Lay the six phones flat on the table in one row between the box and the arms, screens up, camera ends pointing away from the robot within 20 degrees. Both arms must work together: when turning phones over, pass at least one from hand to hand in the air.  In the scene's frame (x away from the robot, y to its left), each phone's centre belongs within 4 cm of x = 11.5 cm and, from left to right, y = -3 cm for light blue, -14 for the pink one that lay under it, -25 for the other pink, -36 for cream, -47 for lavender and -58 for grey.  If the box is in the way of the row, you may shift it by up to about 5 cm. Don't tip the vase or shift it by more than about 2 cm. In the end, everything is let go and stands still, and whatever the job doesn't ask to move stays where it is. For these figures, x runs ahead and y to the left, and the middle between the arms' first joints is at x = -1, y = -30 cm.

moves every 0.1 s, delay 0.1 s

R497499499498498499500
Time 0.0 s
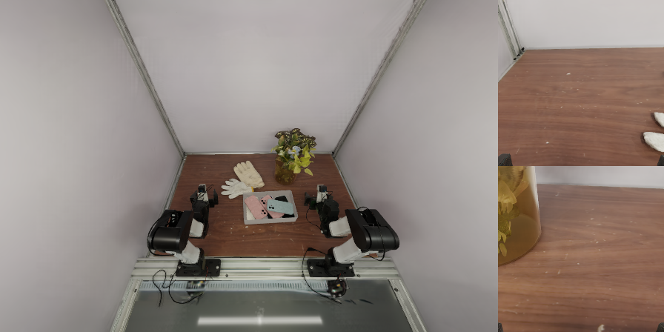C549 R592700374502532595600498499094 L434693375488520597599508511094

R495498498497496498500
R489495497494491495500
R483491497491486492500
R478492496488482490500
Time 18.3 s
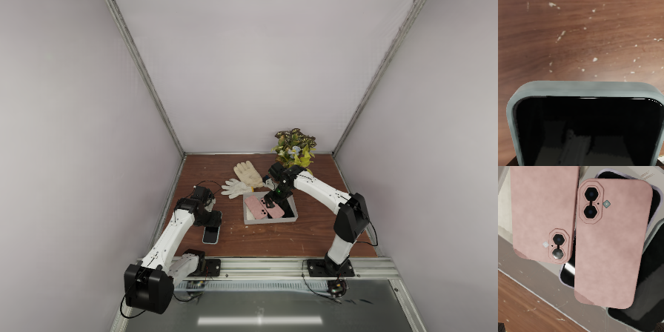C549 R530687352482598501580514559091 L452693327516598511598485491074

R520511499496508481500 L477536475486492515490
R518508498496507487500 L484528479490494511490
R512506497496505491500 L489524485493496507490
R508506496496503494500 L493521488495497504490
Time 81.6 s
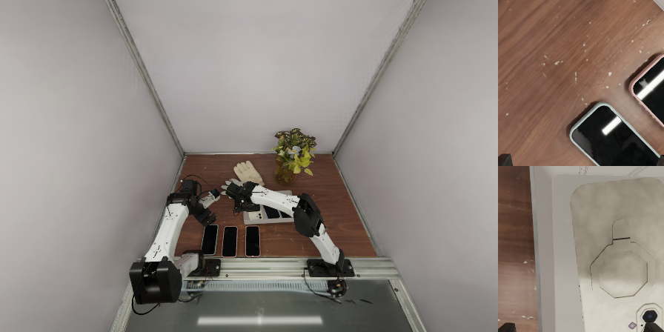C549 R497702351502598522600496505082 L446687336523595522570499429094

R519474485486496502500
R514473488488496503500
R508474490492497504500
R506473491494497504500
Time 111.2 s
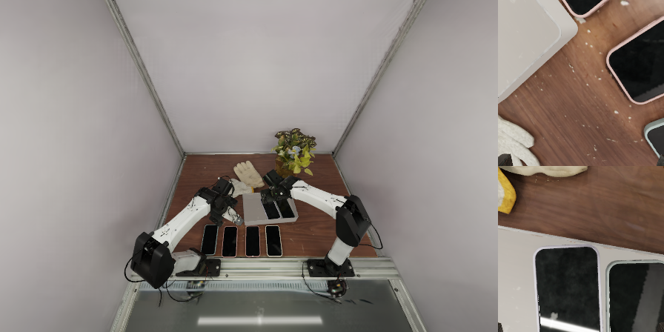C549 R529693365491592538597500523094 L470690337519597516443524421094

L495487498504491494500
L496488498503492494500
L495488499502488493500
L495488499502483492500
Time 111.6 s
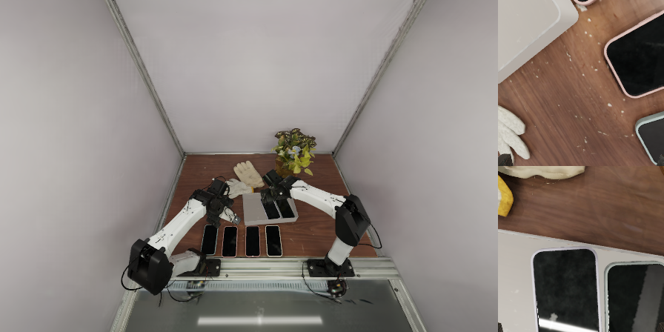C549 R529692365492592539597499523094 L466689337520596518452526416094

L496488498502484493500
L500488498500480492500
L502488500499477491500
L503489500497474490500
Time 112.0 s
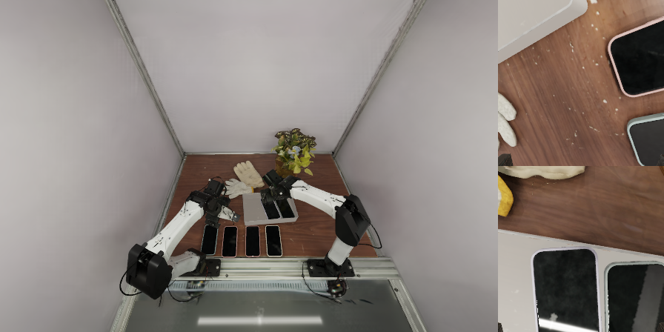C549 R529692365492592539597499523094 L465689337520596520465526410094

L503489499497472490500
L503489499497471490500
L503489499497471490500
L503489499497470490500
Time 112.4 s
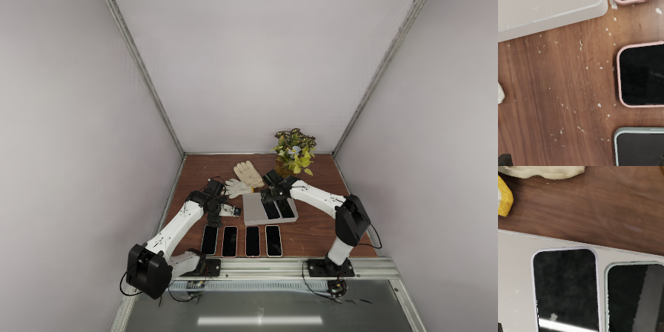C549 R529692365492592539597499523094 L464689337520596520490522403094

L503489499497470490500
L503489499497470490500
L503488500497470490500
L504488500497470490500
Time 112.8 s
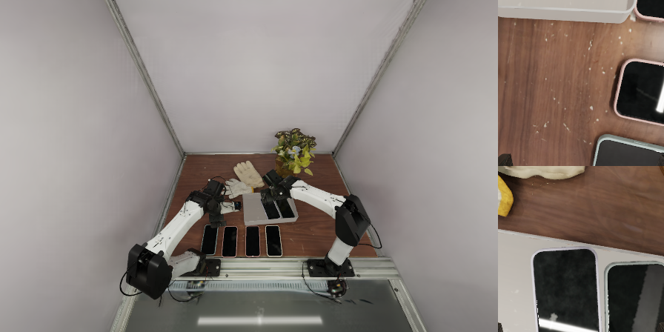C549 R529692365492592539597499523094 L464689337520596519517516403094

L503488500497470490500
L503488500497470490500
L503488500497471490500
L503488500497471490500
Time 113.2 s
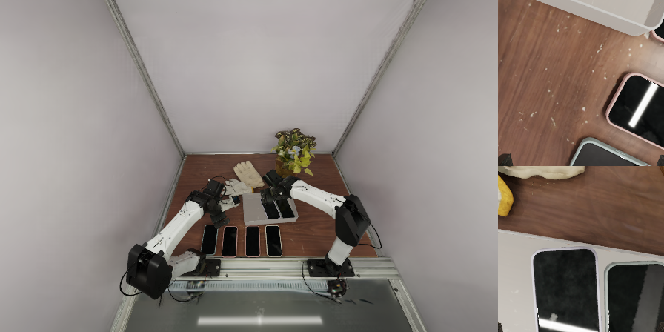C549 R529692365492592539597499523094 L464689337520596519544509410094

L503488500497472490500
L503488500499477492500
L503488500500481493500
L502488500501488495500
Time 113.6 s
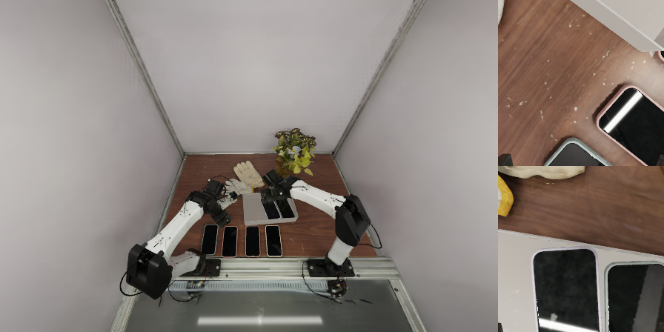C549 R529692365492592539597499523094 L465689336521596519564501423094

L502488500503492496500
L502489500503495497500
L502488500504497497500
L502488500504498497500
